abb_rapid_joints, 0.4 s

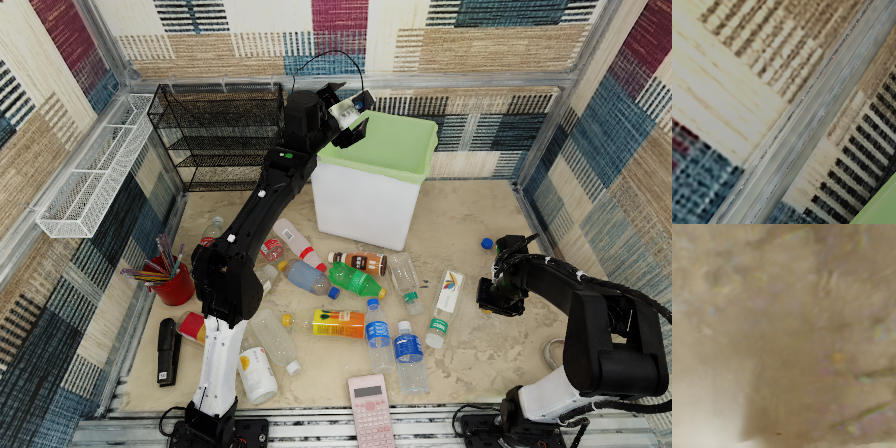R joints -6 88 48 -40 -1 14, 276 -329 29, 14 0 -99, -33 -94 -5, 29. L joints -24 127 135 -8 12 46, 587 9 418, 82 -58 -2, -41 -56 -72, 87. Camera -119 49 868, 63 0 -78, -2 -100 -2
T_ROB_R: MoveAbsJ [-5.5,88.2,47.8,-39.8,-1.2,13.6], vmax, fine, tool0;
T_ROB_R: g_MoveTo 28.8;
T_ROB_L: MoveAbsJ [-23.8,126.8,134.8,-7.9,11.6,46.4], vmax, fine, tool0;
T_ROB_L: g_MoveTo 87.4;

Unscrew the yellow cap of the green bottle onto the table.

T_ROB_R: MoveAbsJ [-5.5,88.5,46.5,-41.9,-0.5,14.7], vmax, fine, tool0;
T_ROB_R: g_MoveTo 24.0;
T_ROB_L: MoveAbsJ [-22.4,106.5,110.5,-4.1,12.2,46.4], vmax, fine, tool0;
T_ROB_L: g_MoveTo 71.8;
